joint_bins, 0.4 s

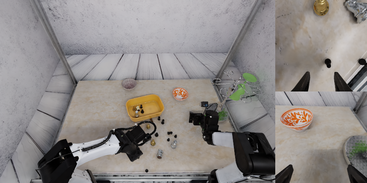R joints -1 89 25 34 3 -1, 392 -319 81, 88 -7 -48, -5 -100 5, 96. L joints -54 82 46 -39 1 3, 161 76 55, 13 -22 -97, -84 -55 1, 41. Camera -122 55 887, 66 1 -76, 0 -100 -1

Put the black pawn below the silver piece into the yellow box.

128 128 128 128 128 128 255 123 137 106 160 127 126 111
